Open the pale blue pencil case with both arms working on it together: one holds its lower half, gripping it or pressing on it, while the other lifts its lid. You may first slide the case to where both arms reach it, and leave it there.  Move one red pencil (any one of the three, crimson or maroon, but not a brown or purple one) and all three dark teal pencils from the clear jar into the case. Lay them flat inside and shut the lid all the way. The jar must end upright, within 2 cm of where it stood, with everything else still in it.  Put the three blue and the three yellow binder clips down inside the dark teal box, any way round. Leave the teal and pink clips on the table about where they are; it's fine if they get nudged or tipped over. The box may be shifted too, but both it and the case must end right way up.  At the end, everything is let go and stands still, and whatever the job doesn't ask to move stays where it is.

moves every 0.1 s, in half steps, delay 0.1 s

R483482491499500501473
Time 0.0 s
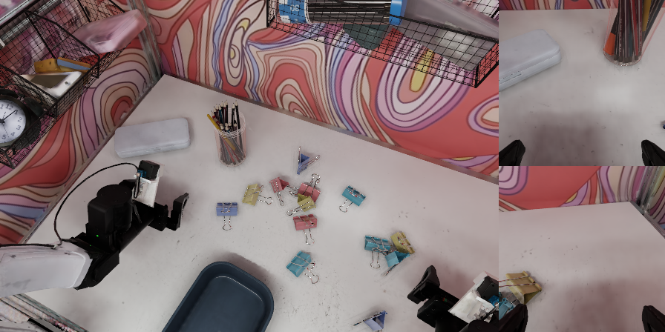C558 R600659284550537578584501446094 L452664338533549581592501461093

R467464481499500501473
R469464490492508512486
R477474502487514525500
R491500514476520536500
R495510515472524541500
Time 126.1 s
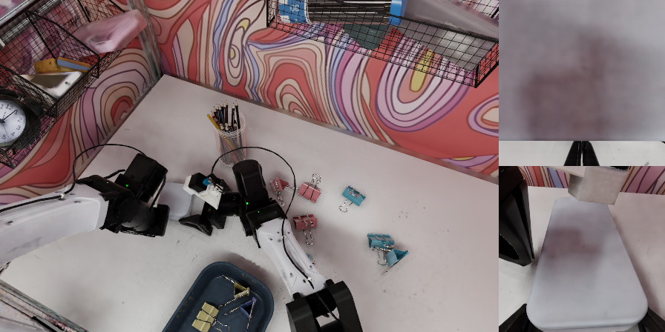C558 R461676334408535516517501598085 L444677320502598521599501488000

hold
L498500510
L496500517
L496500522
L499500520
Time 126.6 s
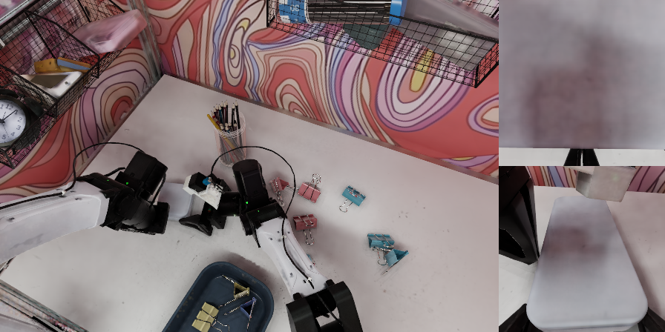C558 R461676334408535515517502599085 L444677322502598521599501489000

L501500516
L503500516
L503494516
L502488514
L503480516506504497500
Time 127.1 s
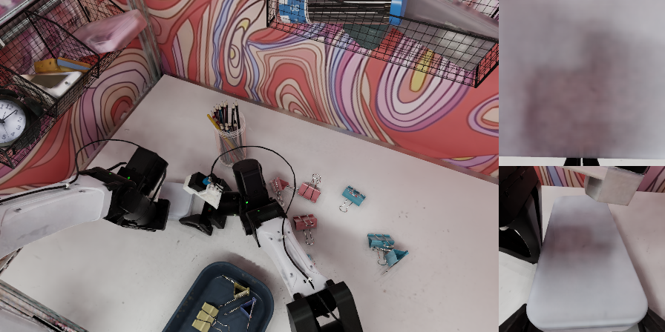C558 R461676334408536516518502598085 L444677322501598518599501489000

L502474517506504497500
L502466517509502498500
L503458519510502496500
L503450521516502497500
L503444521519502497500
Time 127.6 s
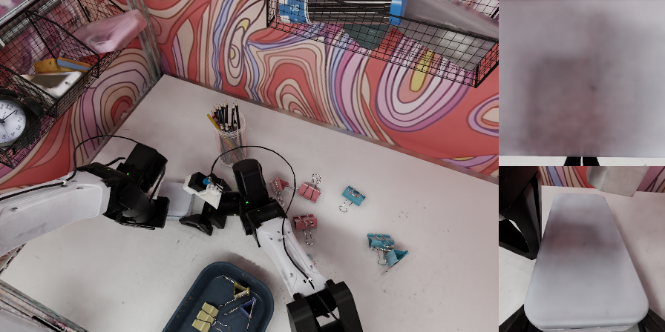C558 R461676334408536516518502598085 L444675323502598517599500488000

L504442526521502497500
L504440529524502497500
L504440537526502498500
L505438544528502499500
L504438555526502498500
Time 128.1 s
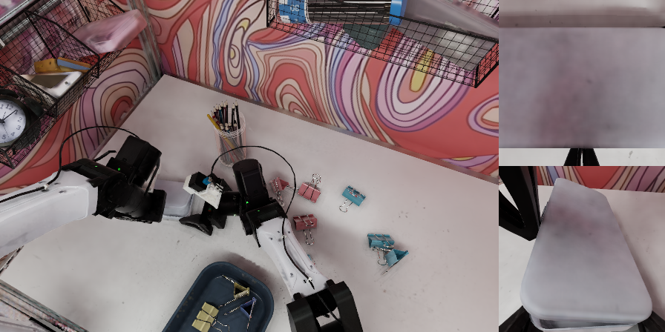C558 R461676334408536516518502598085 L444667325504597525599499488000

L507438564524502500500
L505444571520502501500
L504460567513502502500
L500482559504502504500
L497496551500502506500
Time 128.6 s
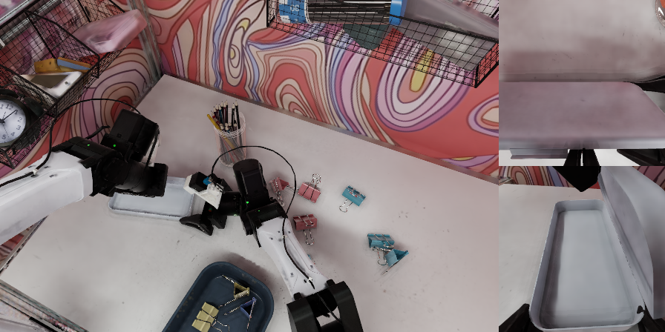C558 R461676334408536516517502598085 L447657338507593536599497488000

L497498532497504506500
L497500527
L497500524
L499502525
L501502516
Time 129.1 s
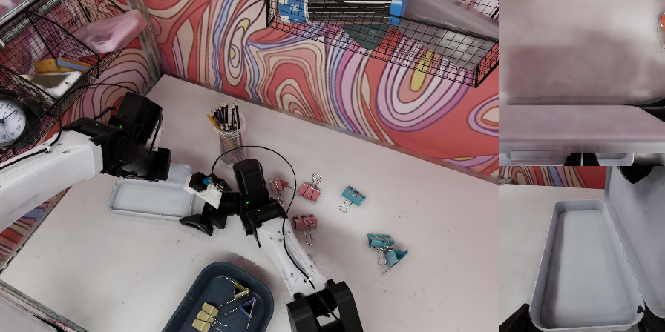C558 R461676334408535515517502598085 L447656346505593536599499489000

L499502511
L501502513
L501504516
L501504513
L499504511
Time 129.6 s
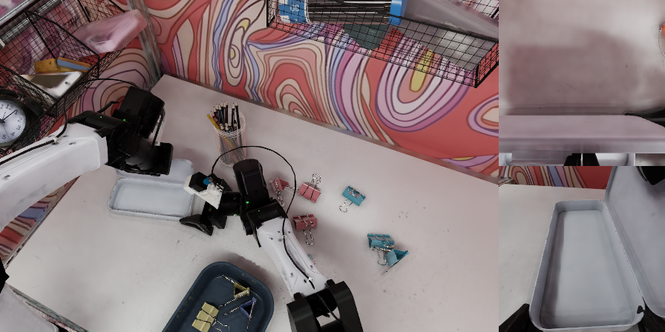C558 R461676334408535515517502598085 L448657349505593535599499488000

L499502511
L499502511
L500502508
L500502506
hold
